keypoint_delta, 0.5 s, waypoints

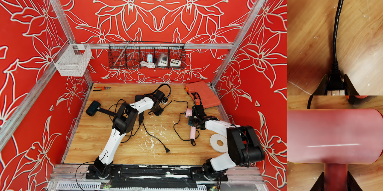R 360 853 469, 14 87 47, 96 0 -29, 33. L 109 872 569, 27 93 24, 65 0 -76, 27. Camera 889, 0 76 65, 100 1 0

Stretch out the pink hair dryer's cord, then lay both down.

R500499499477503501523501487 L499496499516500485488500519
